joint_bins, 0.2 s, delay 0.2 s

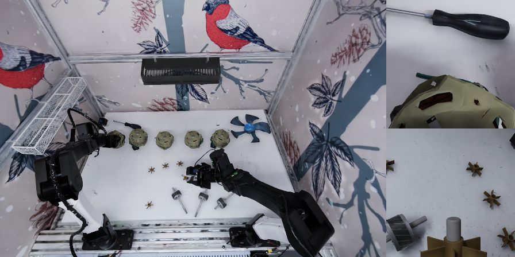R joints 34 72 33 -1 -34 -43, 219 -40 132, 20 82 -53, 97 -8 25, 44. L joints 19 105 65 -6 23 17, 470 390 100, 71 -15 -68, -16 -99 5, 81. Camera -121 -56 880, 64 0 -77, -2 -100 -1

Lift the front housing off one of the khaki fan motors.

128 128 128 128 128 128 0 129 123 134 117 128 128 190
